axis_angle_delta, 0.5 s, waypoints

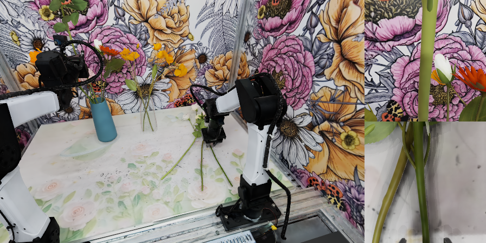R 346 -296 23, 21 -2 -98, -11 -99 0, 31. L 520 210 421, 97 -15 20, -15 -99 -3, 5. Camera -284 7 633, 80 -20 -57, -25 -97 0

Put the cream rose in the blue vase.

right position: -0.4 0.0 -1.1; rotation: 0.07 1.00 -0.01 1.1; gripper: 3.2
left position: 2.0 -0.4 -7.3; rotation: 0.12 0.54 0.83 10.9; gripper: 0.0
